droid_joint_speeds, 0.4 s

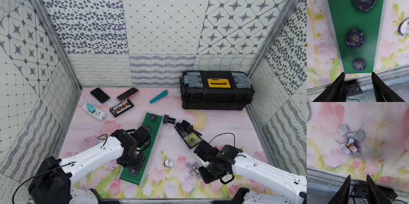R joints 43 66 39 -60 2 24, 123 -188 67, 3 2 -100, 34 -94 -1, 33. L joints -44 79 54 -64 -2 -23, 168 151 96, 2 -2 -100, -35 -94 1, 58. Camera -111 59 887, 64 0 -77, 0 -100 0

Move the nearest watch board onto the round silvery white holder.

[-0.02, 0.00, 0.00, 0.00, -0.01, -0.01, 0.63, 0.00, -0.02, -0.01, 0.01, 0.01, 0.00, 0.35]
